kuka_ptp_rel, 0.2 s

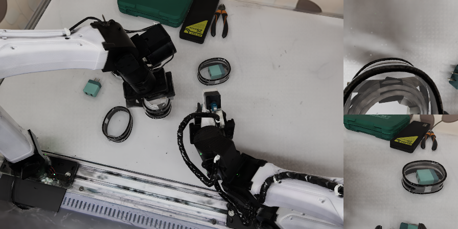R joints 64 70 11 33 44 15, 226 -98 107, 91 28 -30, 31 -95 5, 28. L joints -47 97 69 -49 5 -69, 231 36 87, 11 -23 -97, 35 -90 25, 78. Camera -85 -81 698, 42 10 -90, 22 -98 0

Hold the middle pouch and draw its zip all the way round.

R: PTP_REL {A1 5.95, A2 6.02, A3 2.45, A4 3.19, A5 4.83, A6 1.34}
R: GRIP(27.9)
L: PTP_REL {A1 1.52, A2 0.85, A3 1.58, A4 -1.55, A5 -0.56, A6 -3.96}
L: GRIP(66.7)
